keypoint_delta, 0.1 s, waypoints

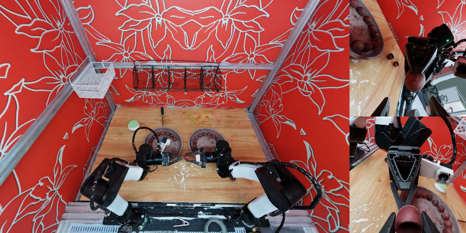R 75 705 336, -99 11 4, -1 -46 89, 29. L 24 714 332, 100 7 7, 9 -91 -41, 51. Camera 861, 0 75 66, 100 -1 0

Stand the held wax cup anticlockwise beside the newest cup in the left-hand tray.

R500499498499490506500492495 L498493499499484499503488512
